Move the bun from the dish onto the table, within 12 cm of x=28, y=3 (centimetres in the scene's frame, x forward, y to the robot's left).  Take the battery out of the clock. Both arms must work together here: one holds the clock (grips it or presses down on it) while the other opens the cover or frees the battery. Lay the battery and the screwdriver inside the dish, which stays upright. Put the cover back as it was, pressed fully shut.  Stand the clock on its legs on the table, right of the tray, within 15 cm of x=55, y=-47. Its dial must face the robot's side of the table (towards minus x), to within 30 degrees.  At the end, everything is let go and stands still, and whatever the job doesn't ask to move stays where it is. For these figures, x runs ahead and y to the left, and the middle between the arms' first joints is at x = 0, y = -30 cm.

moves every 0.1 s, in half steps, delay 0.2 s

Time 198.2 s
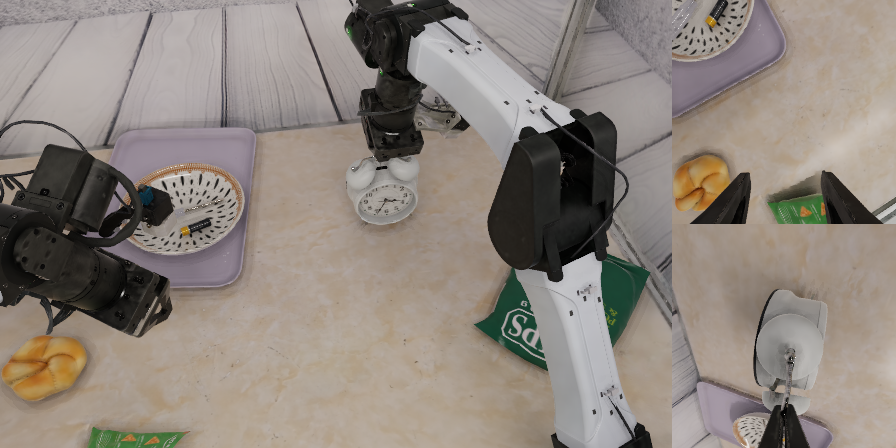C549 R515640403494597525519526405004 L442640338518592536589500455050

R494490540516502501500
R494496540516502501500
R493500541514502500500
R493502541514502500500
R493502541514502500500
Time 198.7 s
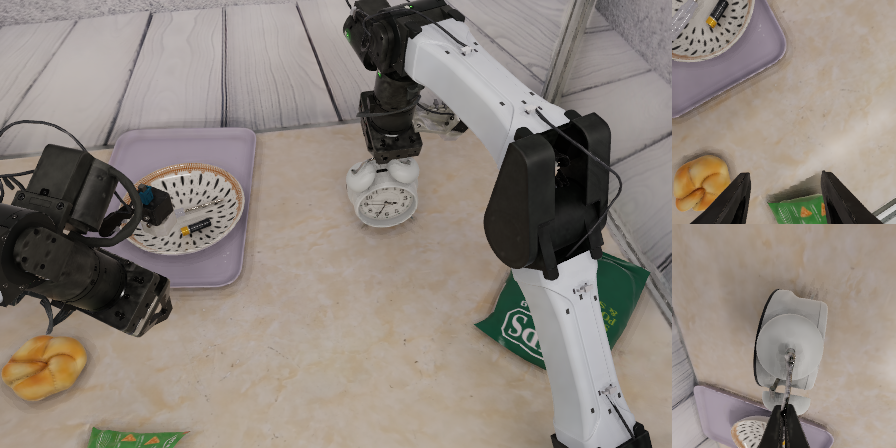C549 R515641403495597524518524405004 L442640338518591536590500455050

R494502536514502500500
R494502536514502500500
R494502536514502500500
R494502536514502500500
R494502536514500500500
R494502536514500500500
R495502534512500500500
R495502530512500500500
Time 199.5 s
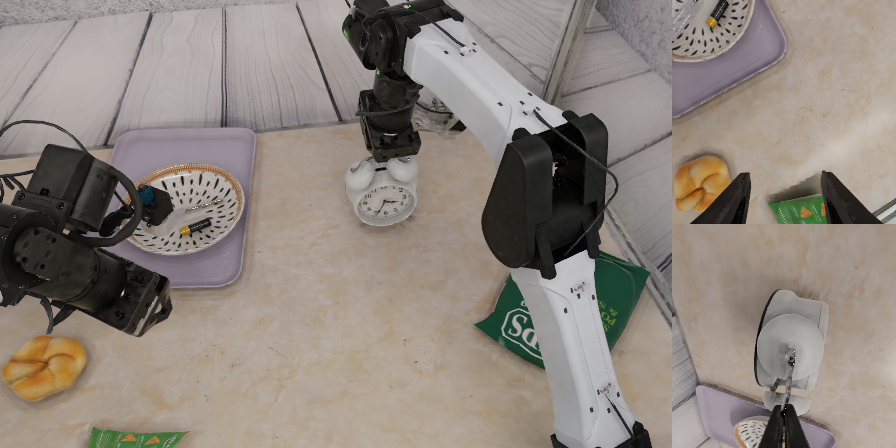C549 R515641403495597524518525405004 L442640338518591536590500455050

R495502530512500500500
R495502530512500500500
R496502528512500500500
R496502528510500500500
R496502526510500500500
R496502526510500500500
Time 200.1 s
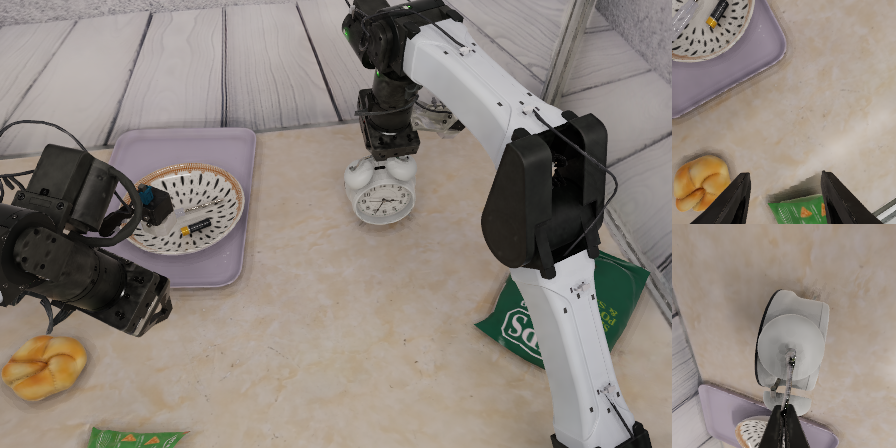C549 R515641404495597525517526405004 L442640338518591536590500455050

R496502526510500500500
R496502526510500500500
R496502526510500500500
R496502526510500500500
R496502524510500500500
R497502518506500499500
R498502512
R499502506
